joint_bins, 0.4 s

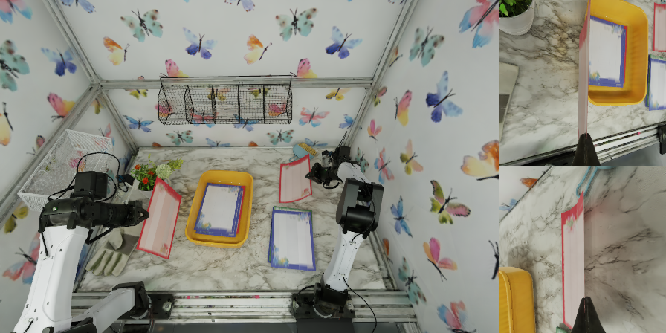R joints -14 124 92 -36 -37 9, 493 -328 84, 46 51 -73, -11 -78 -62, 1. L joints 6 61 74 -79 23 0, 209 263 270, 42 -33 -85, -6 -94 34, 1. Camera -120 -65 901, 63 0 -77, -1 -100 -1

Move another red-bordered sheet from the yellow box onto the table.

126 134 125 134 135 121 0 128 128 128 128 128 128 0
